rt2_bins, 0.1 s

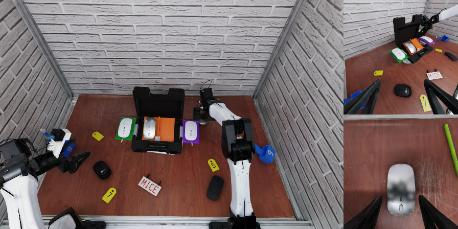R 562 -231 36, 48 0 -88, -1 -100 0, 73. L 239 292 245, 72 -57 -40, -62 -78 0, 91. Camera -119 -43 881, 63 -1 -77, 0 -100 2

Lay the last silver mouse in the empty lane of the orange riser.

0 129 128 127 128 128 128 54 128 128 128 128 128 128 0
